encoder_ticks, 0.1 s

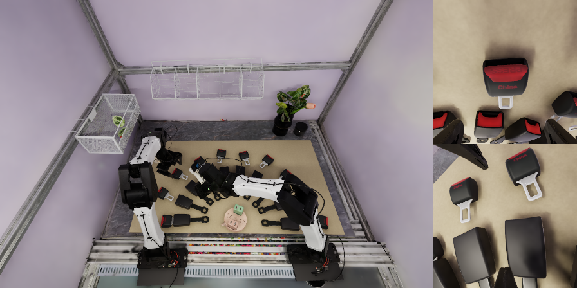R joints 58 120 84 -11 -9 21, 272 175 77, 24 66 -71, 69 -63 -36, 0. L joints 4 116 94 -70 15 -59, 376 283 79, -3 -25 -97, 89 -45 9, 75. Camera -111 69 912, 61 0 -79, -3 -100 -2
2708,3411,3006,1927,1950,2288,0,2091,3366,3115,1247,2214,1377,75

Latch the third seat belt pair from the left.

2702,3408,3002,1941,1960,2295,0,2087,3379,3118,1279,2190,1368,75
